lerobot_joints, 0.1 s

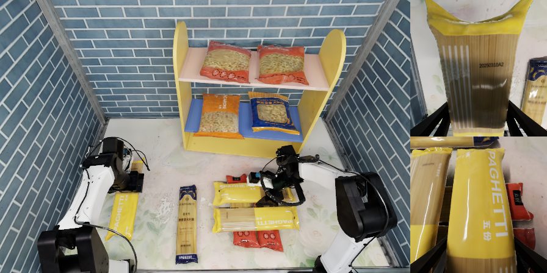R joints 11 102 59 -40 -37 -77, 295 -144 44, -2 62 -79, 100 0 -2, 78. L joints 6 81 64 -59 2 5, 286 329 127, 24 0 -97, 1 -100 0, 79. Camera -114 59 882, 64 0 -77, -1 -100 -1
{"right_j1.pos": 10.6, "right_j2.pos": 101.8, "right_j3.pos": 59.0, "right_j4.pos": -39.8, "right_j5.pos": -37.1, "right_j6.pos": -77.2, "right_grip.pos": 84, "left_j1.pos": 5.8, "left_j2.pos": 80.9, "left_j3.pos": 63.9, "left_j4.pos": -58.8, "left_j5.pos": 1.6, "left_j6.pos": 5.0, "left_grip.pos": 86}

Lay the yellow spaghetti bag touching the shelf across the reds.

{"right_j1.pos": 10.6, "right_j2.pos": 102.1, "right_j3.pos": 59.0, "right_j4.pos": -39.4, "right_j5.pos": -36.7, "right_j6.pos": -77.2, "right_grip.pos": 73, "left_j1.pos": 5.8, "left_j2.pos": 80.9, "left_j3.pos": 63.9, "left_j4.pos": -58.8, "left_j5.pos": 1.6, "left_j6.pos": 5.0, "left_grip.pos": 75}
